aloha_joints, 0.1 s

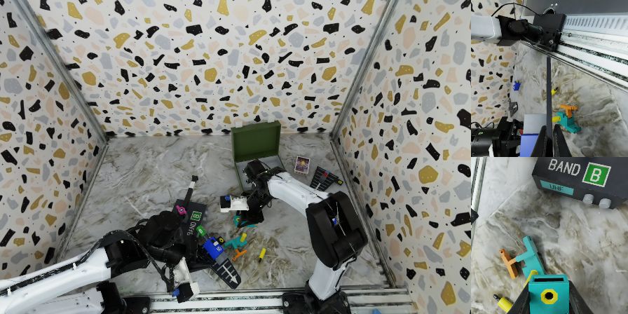R joints 27 101 68 -53 -33 -66, 248 -79 98, -18 50 -85, 98 11 -14, 34. L joints -56 59 37 -21 32 94, 86 14 178, -9 -81 -58, -30 57 -76, 5. Camera -119 -55 884, 64 -2 -77, -3 -100 0
[-0.973, 1.031, 0.647, -0.368, 0.558, 1.648, 0.05, 0.476, 1.764, 1.189, -0.933, -0.571, -1.158, 0.37]

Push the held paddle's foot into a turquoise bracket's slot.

[-0.949, 1.029, 0.663, -0.371, 0.605, 1.639, 0.00, 0.470, 1.810, 1.272, -1.132, -0.714, -1.484, 0.00]
